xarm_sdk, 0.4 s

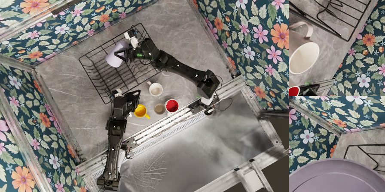R 485 21 272, 60 77 -23, 38 -52 -76, 73. L 245 44 240, 32 -73 -60, 49 -41 77, 33. Camera 170 44 1216, 5 -2 -100, -48 -87 0
right.set_servo_cartesian([484.7, 20.6, 272.1, -106.5, -37.1, -27.8])
right.set_gripper_position(650)
left.set_servo_cartesian([244.5, 43.9, 240.0, 128.0, 13.1, 33.6])
left.set_gripper_position(296)

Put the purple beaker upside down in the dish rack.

right.set_servo_cartesian([522.3, 39.0, 238.4, -130.0, -54.2, -12.4])
right.set_gripper_position(282)
left.set_servo_cartesian([200.2, 62.3, 192.5, 152.5, 10.6, 37.6])
left.set_gripper_position(288)
